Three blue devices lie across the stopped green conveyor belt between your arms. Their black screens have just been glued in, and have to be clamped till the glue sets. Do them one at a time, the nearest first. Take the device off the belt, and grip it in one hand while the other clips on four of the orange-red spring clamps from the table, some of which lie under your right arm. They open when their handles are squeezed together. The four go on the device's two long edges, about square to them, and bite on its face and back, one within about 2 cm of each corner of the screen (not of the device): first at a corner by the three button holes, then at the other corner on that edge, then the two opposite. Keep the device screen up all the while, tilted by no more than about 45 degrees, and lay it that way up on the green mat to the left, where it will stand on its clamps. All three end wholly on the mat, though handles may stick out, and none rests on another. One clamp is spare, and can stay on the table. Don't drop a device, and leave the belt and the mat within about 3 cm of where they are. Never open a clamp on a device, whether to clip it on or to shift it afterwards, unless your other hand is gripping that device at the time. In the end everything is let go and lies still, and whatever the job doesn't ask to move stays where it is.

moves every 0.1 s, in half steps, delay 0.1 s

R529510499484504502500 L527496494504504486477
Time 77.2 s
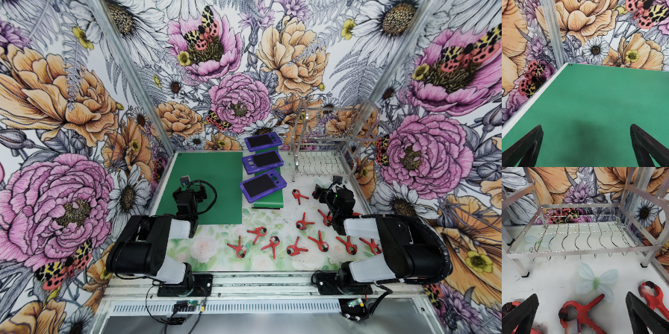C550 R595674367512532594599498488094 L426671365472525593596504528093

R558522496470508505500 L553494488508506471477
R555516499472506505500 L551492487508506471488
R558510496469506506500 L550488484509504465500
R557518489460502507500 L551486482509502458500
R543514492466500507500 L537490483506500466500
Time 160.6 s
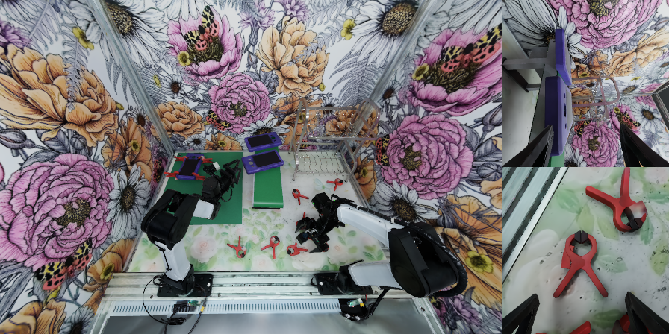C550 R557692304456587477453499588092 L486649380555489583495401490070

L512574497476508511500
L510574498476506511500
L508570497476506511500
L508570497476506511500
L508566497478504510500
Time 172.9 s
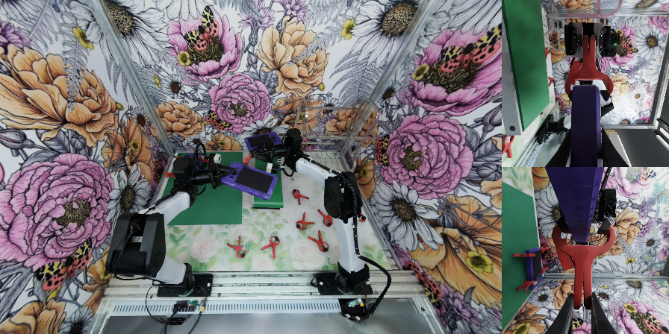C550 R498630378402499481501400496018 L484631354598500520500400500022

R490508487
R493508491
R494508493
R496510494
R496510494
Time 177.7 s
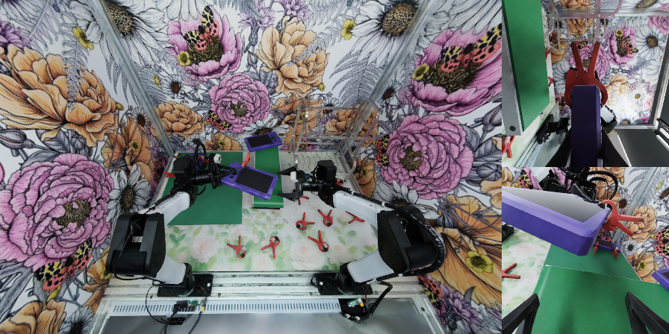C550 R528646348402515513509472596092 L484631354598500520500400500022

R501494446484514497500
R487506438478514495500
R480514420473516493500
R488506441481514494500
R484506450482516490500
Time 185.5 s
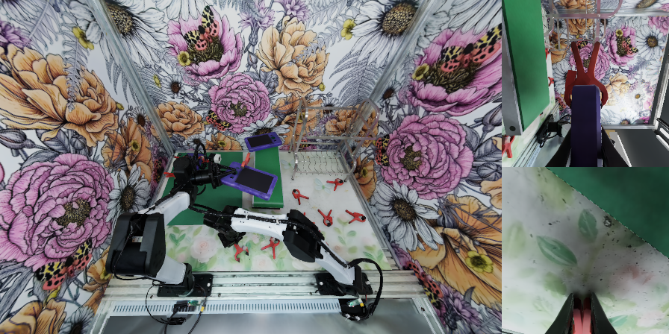C550 R481700307500600500583500556018 L484631354598500520500400500022

R522404479501532538490
R516386478503536549490
R514388478504540556490
R516402477504542558490
R529420478502542557490
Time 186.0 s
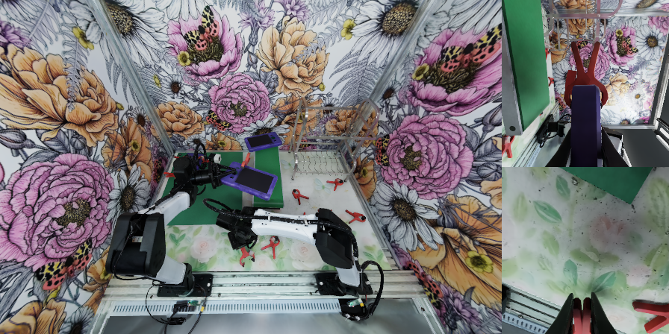C550 R490689301484599500590514541018 L484631354598500520500400500022

R536428483502542557490
R536426496501542559490
R535420509501542559490
R537412531502542562490
R541408548503542560490
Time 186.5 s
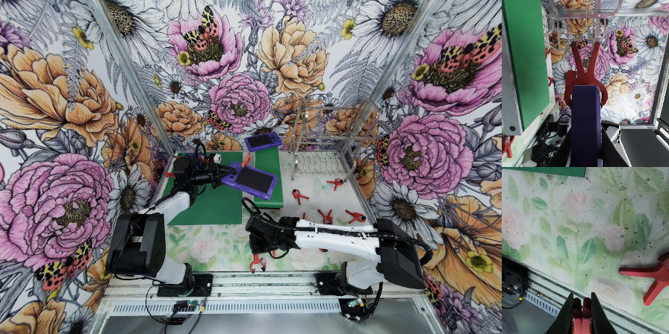C550 R504681296460592506590538520018 L484631354598500520500400500022

R546402565503540560490
R550398576504536558490
R555394586507532555490
R558394590510528552490
R550404578511520546490
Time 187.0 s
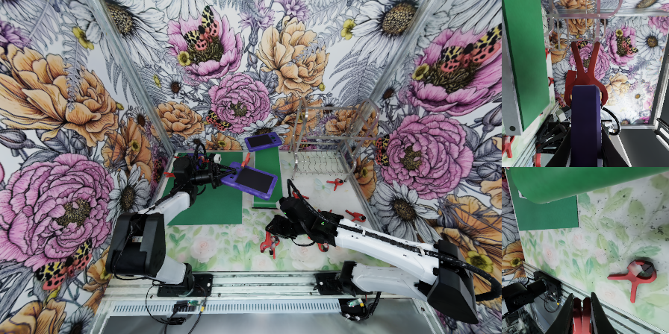C550 R518667311439576522577563495018 L484631354598500520500400500022

R543416564511512540490
R536426554513506536490
R520438535514500528490
R521436537516500529490
R525432543518500529490
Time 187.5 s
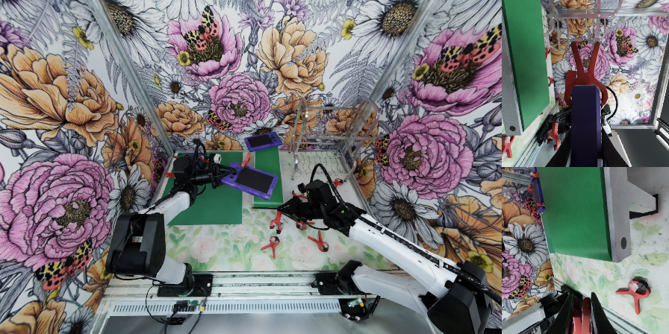C550 R529658325431565532564575485018 L484631354598500520500400500022

R535424556521504533490
R524430545521502526490
R520428545523500527490
R523426553523500527490
R531420565524502530490
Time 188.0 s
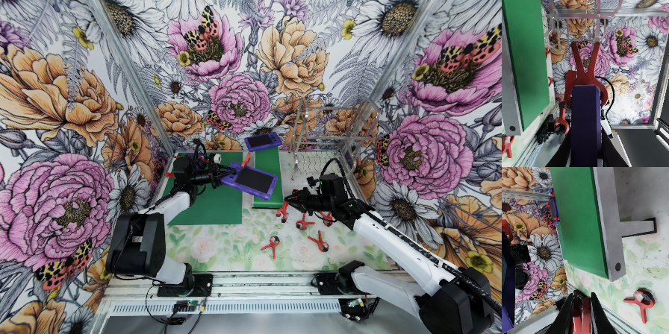C550 R536653334426555538553583482018 L484631354598500520500400500022

R522422555525502524490
R516416555528500525490
R518412560528500527490
R526412572527502529490
R523418560525504524490
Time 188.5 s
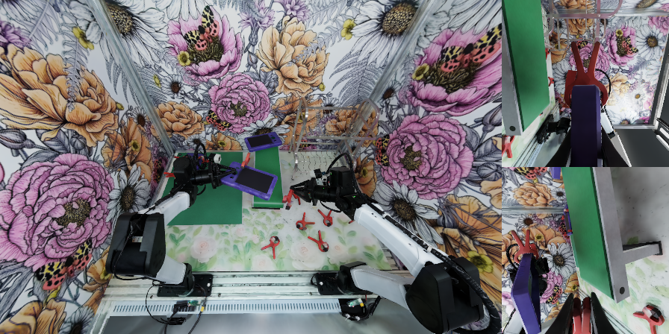C550 R542649345422545543541589482018 L484631354598500520500400500022

R514416560528502525490
R509414565530502528490
R513414582528504531490
R512420564527504524490
R491416561530502528490
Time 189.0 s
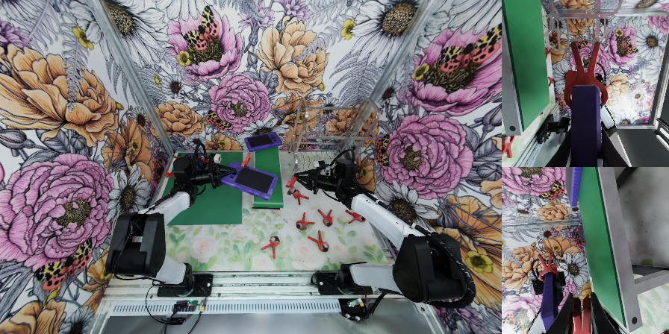C550 R548645360420531551526595483018 L484631354598500520500400500022

R473412558533500529490
R472416556531502529490
R463418541530500528490
R457414525532500527490
R457416519530500526490
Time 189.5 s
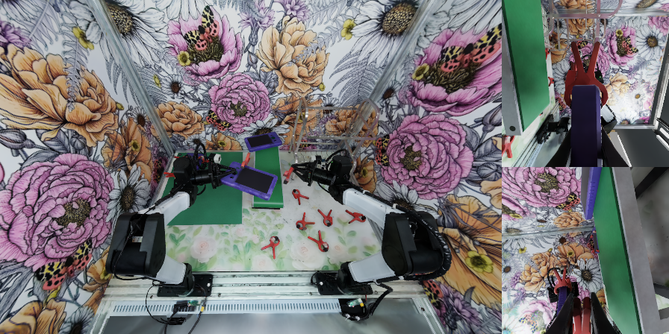C550 R544642370418518554512598487018 L484631354598500520500400500022

R465424516527502522490
R473432512524504521490
R481438509522504516490
R485444500519502512490
R485450494518498510490
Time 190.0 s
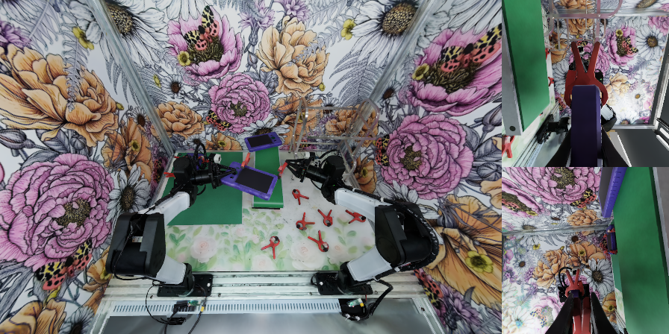C550 R538638373416507554503600493018 L484631354598500520500400500022

R485454489517496507490
R481458488516494504490
R484460487514496504490
R487462490514496504490
R492462492514498504490
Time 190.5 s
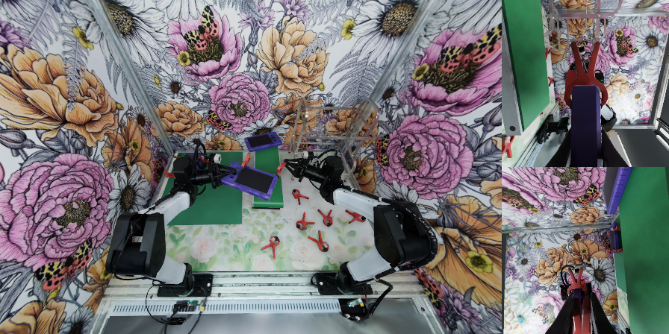C550 R536637372415504553501600494018 L484631354598500520500400500022

R494462493514498504490
R494462493514498504490
R494462493514498504490
R494462493514500504490
R496466494511500505490
R500472496509500504490
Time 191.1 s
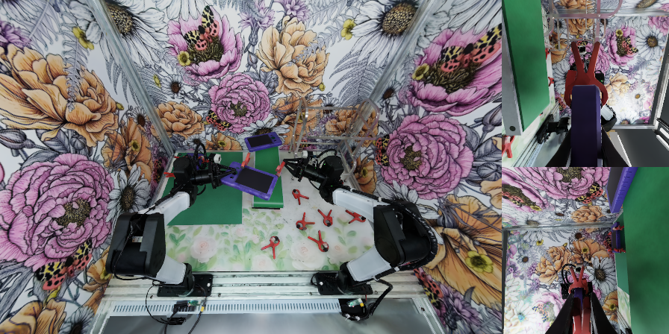C550 R535635372415502552501600497018 L484631354598500520500400500022

R502476496507500503490
R503482497
R503488499
R502494501
hold
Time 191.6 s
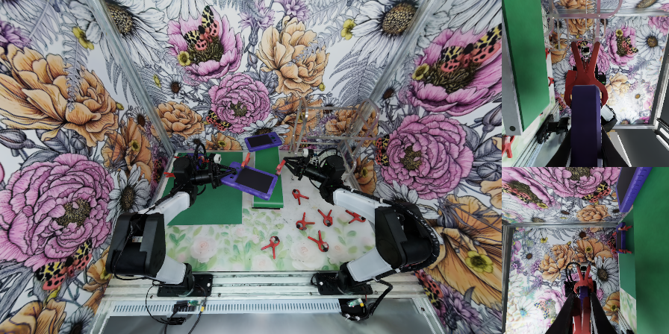C550 R535632371414499552499600501018 L484631354598500520500400500022

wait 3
R502504501
R502504501
R502504501
R502504501
R500504500
R493504497501498498490
R486502492501496498490
R478502484501492498490
R470502479501488498490
R463504474501484498490
R462504471501484498490
R464502472501484498490
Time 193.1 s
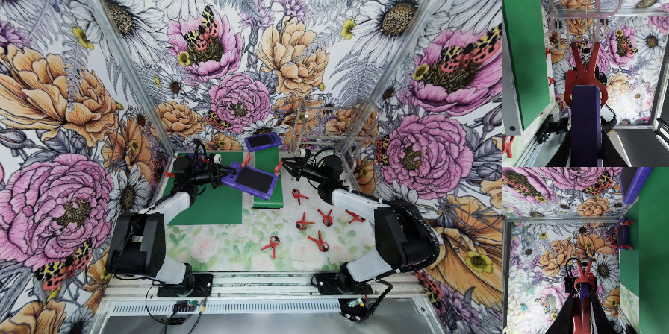C550 R532632369412499548499600501018 L484631354598500520500400500022

R468502473501484498490
R476502479501488498490
R483502484501492498490
R489502491
R491502492
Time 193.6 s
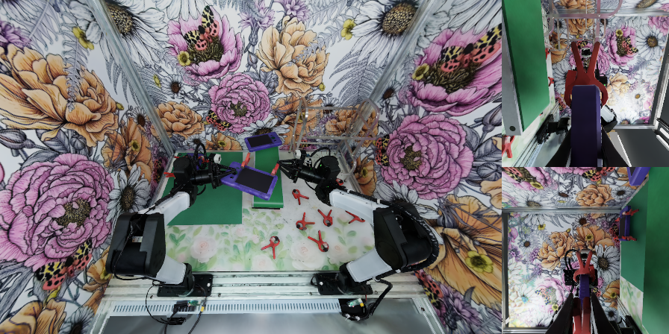C550 R527632366409499541499600501018 L484631354598500520500400500022

R492502492501496498540
R492502492501496498540
R492502494503496499534
R492502494503496499507
R493502495
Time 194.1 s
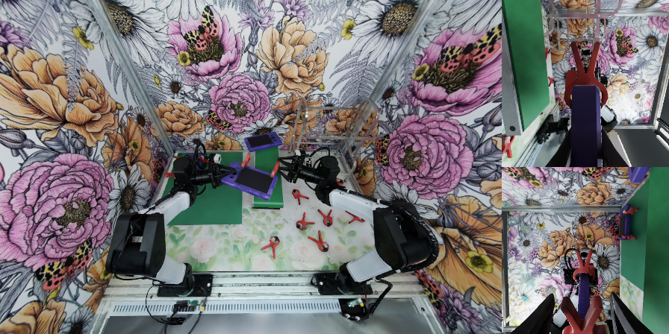C550 R526632365409499540499600501060 L484631354598500520500400500022

R495502496
R518502514
R540502530
R556516537510504487500
R568538540516510472500
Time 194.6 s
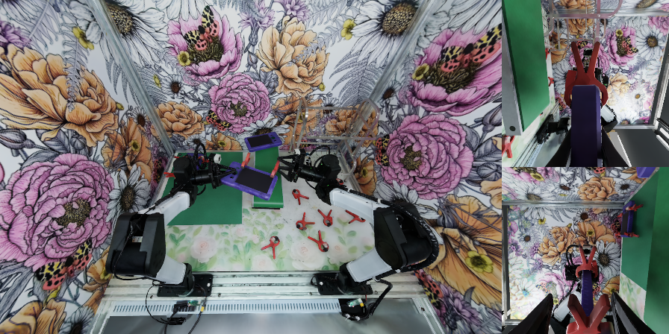C550 R528629365407498538499600504062 L484631354598500520500400500022

R563566527519510460500
R555582513521508455500
R549590497523506451531
R547590487524504449531
R546594478524504447517
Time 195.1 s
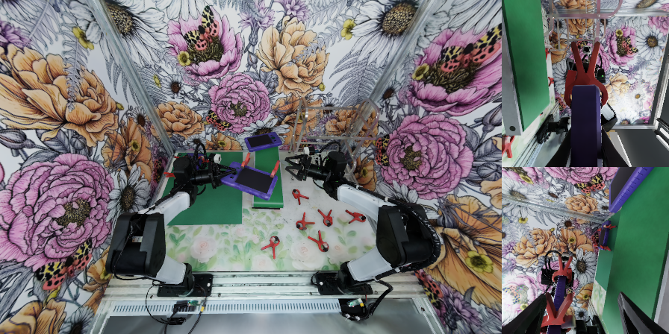C550 R538638370411512544522596519084 L484631354598500520500400500022

R550604475523504447500
R553606477518506447500 L507500529
R554602480515506450500 L514498558
R545582482511504459500 L514498565
R545580482511504459500 L516498574498496499490
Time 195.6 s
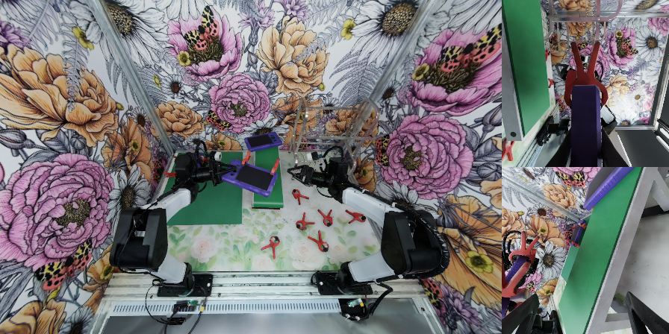C550 R546651367418530548549580534093 L485631359598500520500400499022

R545580482511504459500 L519500578
R543574481509504465500 L518498571
R545574480507504462500 L517502577496494498490
R548576479509502458500 L518504581494492498490
R544568479507502464500 L516502574496494498490
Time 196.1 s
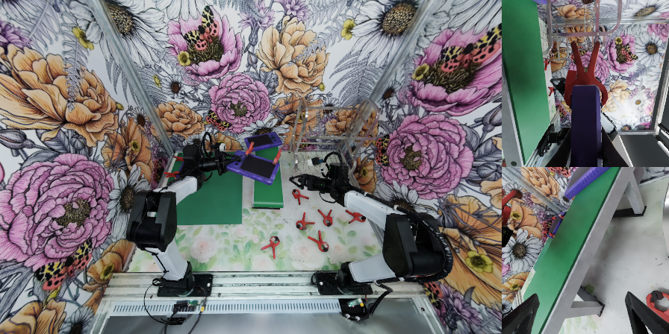C550 R552661365426542552565563542093 L488630372598500520500400498022

R549574477506502459500 L511504550496494498490
R554578475509502454500 L503502523494494499490
R559584473509500447500 L502500512496496498490
R564586473510500446500 L501498509
R560588476509498443500 L501498509
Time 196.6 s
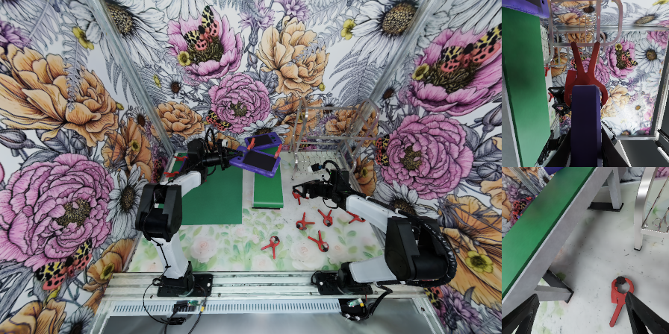C550 R559670362438554556578539549093 L490631379598500522500400499022

R555588478508498445500 L501498509
R543570481505500458500 L501498507
R535566484503500462500 L501498507
R531560487503500467500 L500498504
R529560488503500468500
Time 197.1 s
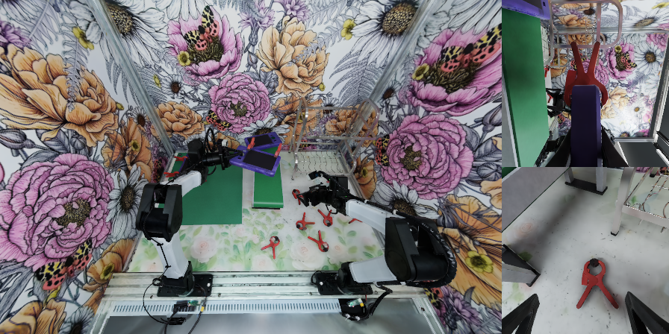C550 R566680360452565559584515552093 L490631380597500523500400500022

R521560487500498474500
R514552487497498481500
R512550488494500489500
R508548486492502492500
R506552485491502496500
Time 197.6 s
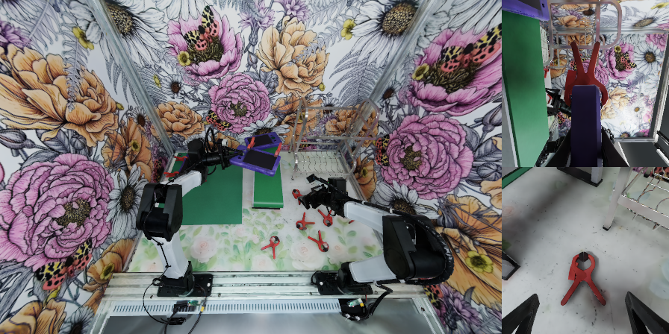C550 R569685361460568562584499555093 L490631380597499523499400500022

R505554483490502498500
R505552483492502499500
R505544483492504499500
R504538484492504499500
R504532486491504501500
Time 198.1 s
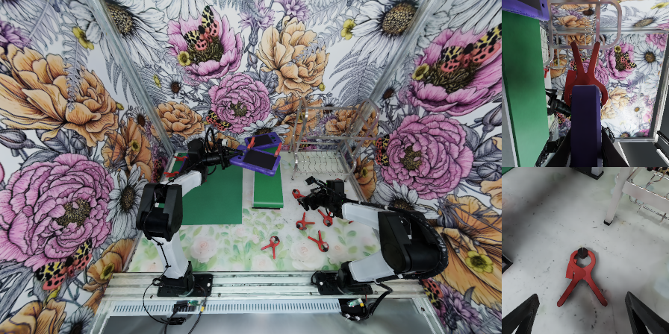C550 R570688360461568562584498555093 L490631380597499523499400499022

R503532484491502501500
R503534482489502500500
R503534482489502500500
R503530484489502500500
R503518488493502501500
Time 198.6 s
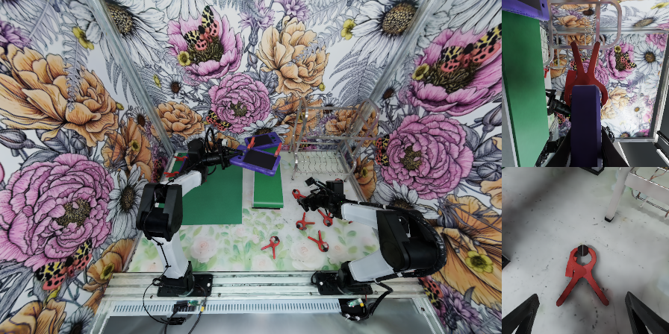C550 R570691360462569561584498555093 L490631380597499523499400499022

R502506494
R502502496
hold
hold
R503518503
R504534506
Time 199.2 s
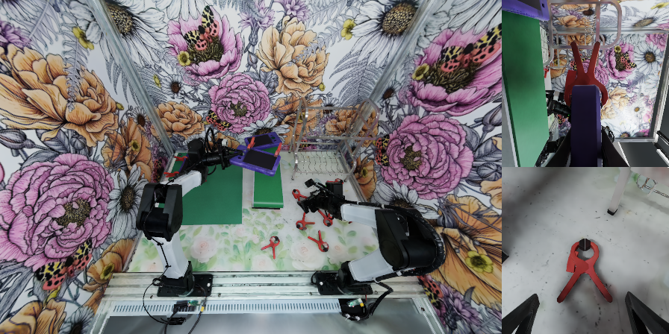C550 R570692359462571560584499555093 L490631380597499523499400499022

R502542505
R500536504
R498516510506500501500
R499504513508500501500
R501504507
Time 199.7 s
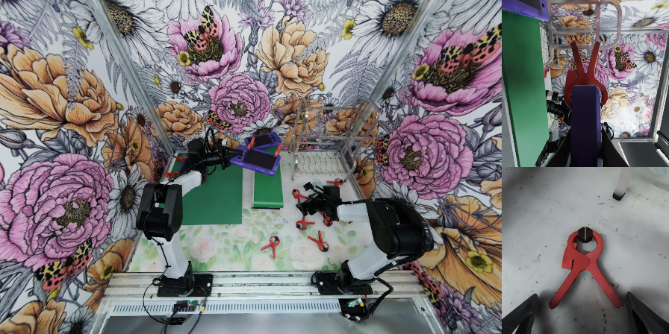C550 R570699358462571559584500555093 L490631380597499523499400499022

R503502503
hold
hold
hold
hold
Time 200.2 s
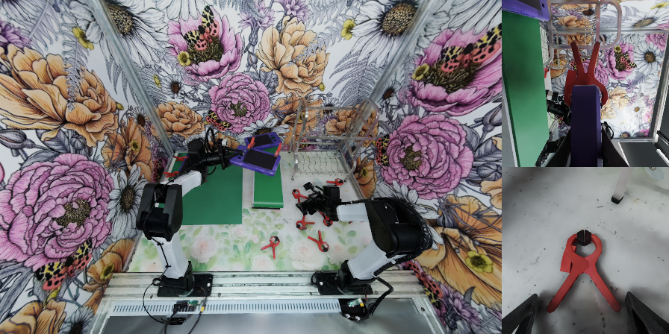C550 R570699359462570560584499555093 L490631380597499523499400499022

R501504498498500499460
R501504498498500499460
R501504498498500499460
R501504498498500499460
R501504498498500499460
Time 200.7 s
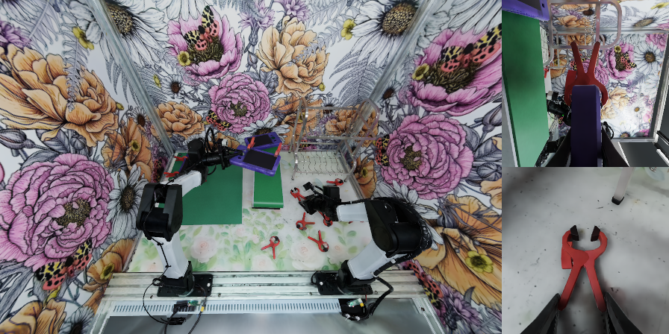C550 R570699359461570560584500555047 L490631380597499523499400499022

R503502499498502499473
R503504497498500499483
R503502497498500499483
R503502497498500499483
R502482496
R502462496
R492416488499514508490
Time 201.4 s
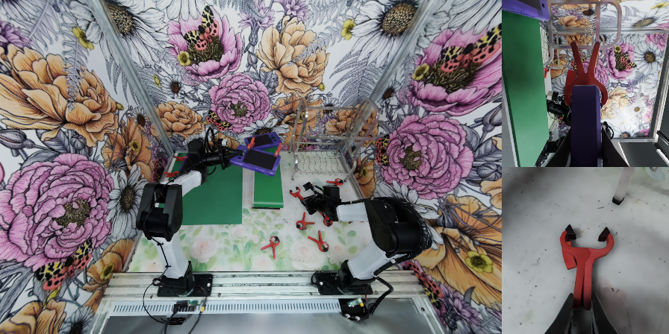C550 R570699359461570559584500555019 L490631380597499523499400499022

R481372483499526517490
R471338481507536525490
R461332475506538531490
R452350460503538534490
R447364451499538534490
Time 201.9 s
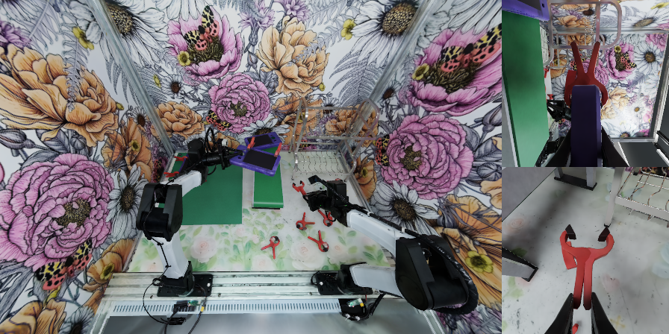C550 R566676354464566566591507542019 L490631380597499523499400499022

R431382438496536535490
R424390433496534535490
R430414435497532533490
R440432446496530531490
R450444455498530530490
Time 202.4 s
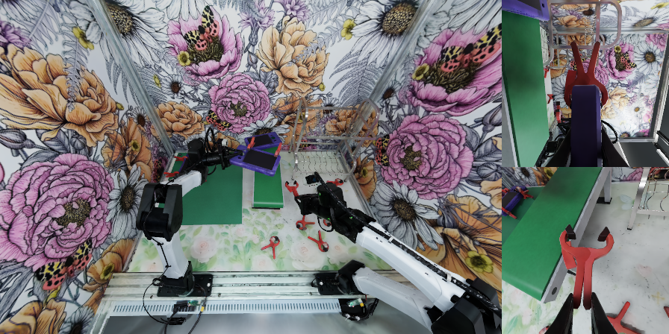C550 R549659339462562568592524530019 L490631380597499523499400499022

R467448475502526525490
R460444477505522528490
R449440476507522534490
R431438468509520541490
R442440478509518536490
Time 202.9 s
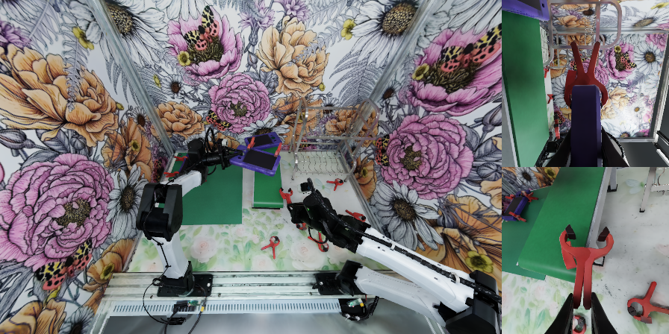C550 R539658329462563568592533520019 L490631380597499523499400499022

R441438490508522543490
R430436496509524550490
R421432492510520552490
R411424499510522559490
R408414507510524563490
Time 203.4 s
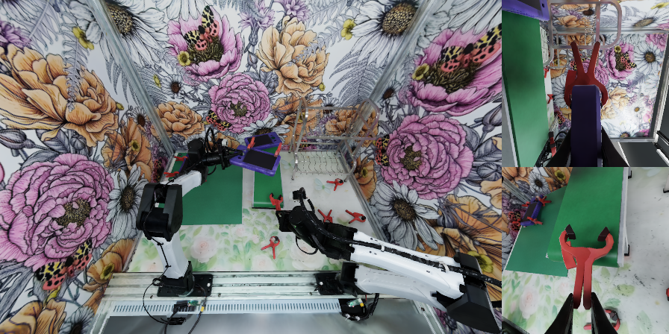C550 R526658322459559569588546514019 L490631380597499523499400499022

R417412512511522561490
R416408514512522564490
R414404518512522564490
R419406518512520559490
R416402519510520563490
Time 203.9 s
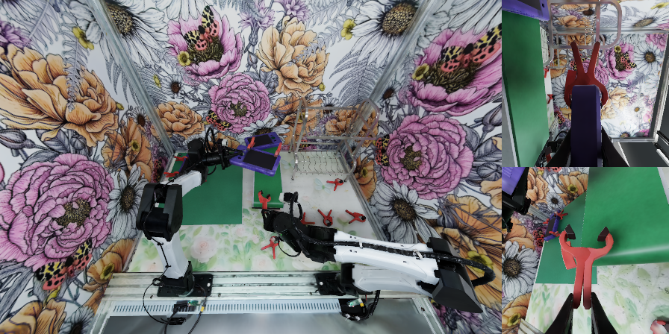C550 R511654323454548574576564506019 L490631380597499523499400499022

R416398519509520565490
R423404517509518560490
R420404518510518563490
R420404520511520566490
R434410518511516557490
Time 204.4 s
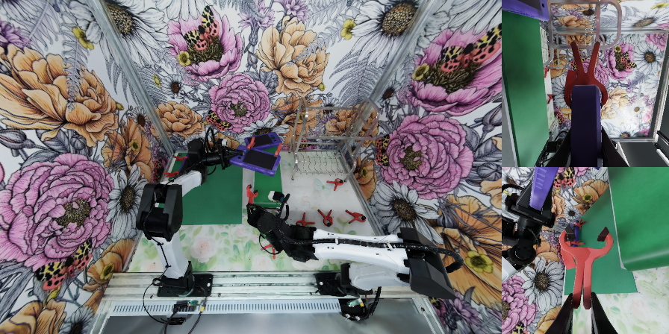C550 R497648326451535580559581501019 L490631380597499523499400499022

R438410519509518560490
R442406523509520565490
R453414519508516558490
R458420521508516558490
R465422522507516560490
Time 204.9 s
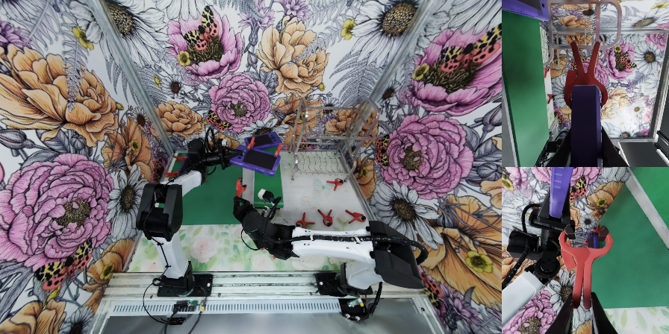C550 R486643330453522585540592498019 L490631380597499523499400499022

R467424521507514555490
R475430522508514553490
R484432522509514551490
R486432522508514549490
R487434521506512546490
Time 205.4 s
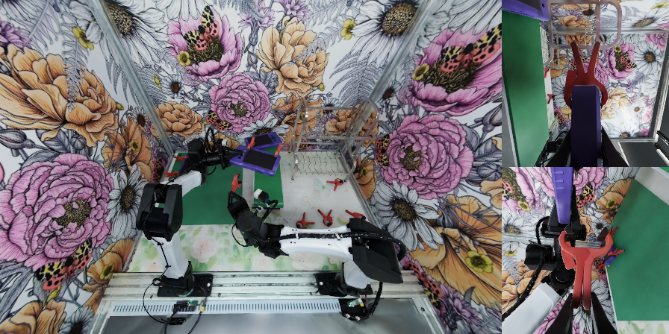C550 R480640334456511589520598498019 L490631380597499523499400499022

R493438512506508537490
R499442513506506531490
R506450518505504524490
R506454522505504519490
R504458521506502518490
